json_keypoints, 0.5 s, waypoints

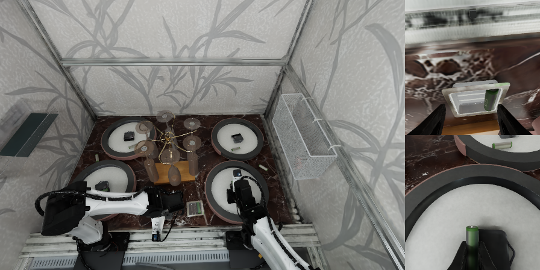R 221 -256 57, 74 9 -66, 12 -99 0, 14. L 123 79 33, 27 8 -96, 3 100 9, 63. Camera -139 -90 904, 63 -2 -78, -1 -100 1
{"right": {"points": [131.8, -267.2, 136.9, 218.8, -239.5, 57.1, 222.8, -273.0, 57.1]}, "left": {"points": [90.3, 69.8, 148.2, 124.2, 120.5, 36.8, 121.4, 38.0, 29.3]}}

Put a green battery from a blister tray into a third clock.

{"right": {"points": [129.0, -268.9, 127.9, 215.5, -248.0, 46.7, 218.0, -267.9, 46.7]}, "left": {"points": [90.7, 67.7, 139.8, 125.9, 119.8, 29.3, 123.9, 36.5, 21.1]}}
